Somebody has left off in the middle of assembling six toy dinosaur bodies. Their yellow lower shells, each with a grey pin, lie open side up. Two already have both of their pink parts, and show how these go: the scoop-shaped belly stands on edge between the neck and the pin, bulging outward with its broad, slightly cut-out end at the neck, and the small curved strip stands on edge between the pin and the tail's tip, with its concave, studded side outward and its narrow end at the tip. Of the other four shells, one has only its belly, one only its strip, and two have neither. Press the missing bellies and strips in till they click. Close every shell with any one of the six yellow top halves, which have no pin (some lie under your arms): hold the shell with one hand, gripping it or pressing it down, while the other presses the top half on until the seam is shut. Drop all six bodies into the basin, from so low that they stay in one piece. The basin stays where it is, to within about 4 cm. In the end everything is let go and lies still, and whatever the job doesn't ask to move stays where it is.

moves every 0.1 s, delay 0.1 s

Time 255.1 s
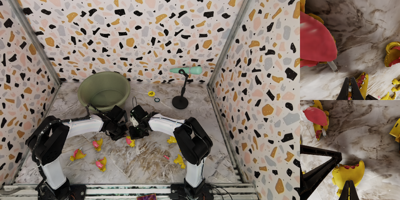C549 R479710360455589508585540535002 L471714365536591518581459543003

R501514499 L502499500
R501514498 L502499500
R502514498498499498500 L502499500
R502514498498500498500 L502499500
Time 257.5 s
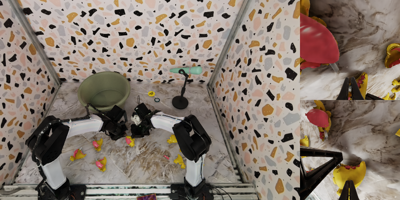C549 R478710360445583498579554529002 L470714366536591519581460543003

R494512507 L503499499
R494512506502498501500 L503498499
R494512506503498500500 L503499500
R495512506503498500500 L503499499
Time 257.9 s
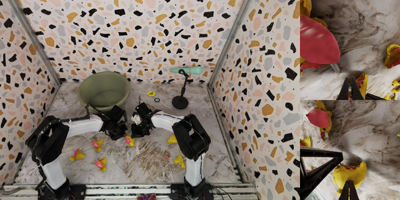C549 R478710360443582496578556527002 L470714366536592519581460543003

R495512506503498500500 L503498499
R495512506503498500500 L503498499
R495512506503498500500 L503498499
R495512506503498499500 L504498499
R495512506504498499500 L504498499
R495512506504498499500 L504498499
R495512506504498499500 L504498499
R495512506504498499500 L504498499
R495512506504498499500 L504498499
R497511505503498499500 L504498499
R498509503503498499500 L504498499
R499506501502498498500 L504498499
R501503500503498498500 L504498499
R502499499503498499500 L503498499
R503496499503498499500 L503498499
R504494499503498499500 L503499499
R504493499503498499500 L503498499
R503493499503498499500 L503499500
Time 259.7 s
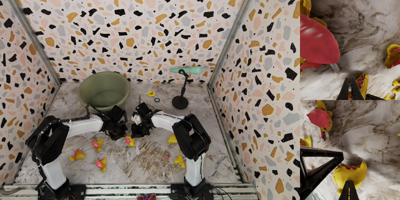C549 R478710360443582496578556527002 L470714366536592519581460543003

R502493501504498500500 L501499501
R501493502504498500500 L500498502
R501493502504498500500 L500499502
R501493502504498500500 L500499502
R501493502504498500500 L500499502
